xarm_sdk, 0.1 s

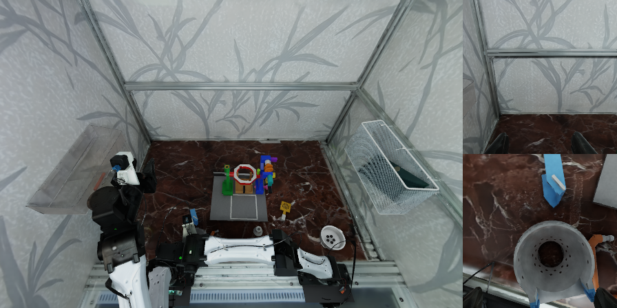R 94 206 110, 46 17 -87, 27 -96 -4, 93. L 246 331 427, 100 0 0, 0 -100 0, 50. Camera -111 61 894, 64 -1 -77, -1 -100 0
right.set_servo_cartesian([94.0, 206.1, 110.4, -177.2, -29.1, 14.0])
right.set_gripper_position(846)
left.set_servo_cartesian([246.5, 330.9, 426.6, -30.8, -89.9, -149.1])
left.set_gripper_position(460)

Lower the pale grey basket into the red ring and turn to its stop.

right.set_servo_cartesian([102.2, 194.7, 105.6, -181.0, -30.3, 15.4])
right.set_gripper_position(847)
left.set_servo_cartesian([246.7, 331.0, 426.4, -74.7, -90.0, -105.1])
left.set_gripper_position(463)
